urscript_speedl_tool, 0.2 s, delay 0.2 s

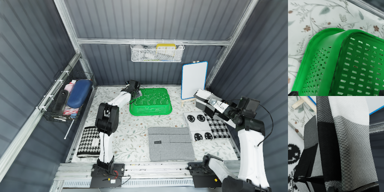R 460 571 414, 7 58 81, 50 -73 47, 9. L -75 750 656, 4 77 64, 90 -30 31, 81. Camera 864, 1 76 65, 100 -1 0

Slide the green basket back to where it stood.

speedl(in_tool([0.000, 0.000, 0.000, 0.00, 0.00, 0.00]), a=5) # right
rq_move(255) # right
speedl(in_tool([-0.018, 0.048, 0.007, 0.02, -0.01, -0.02]), a=5) # left
rq_move(27) # left
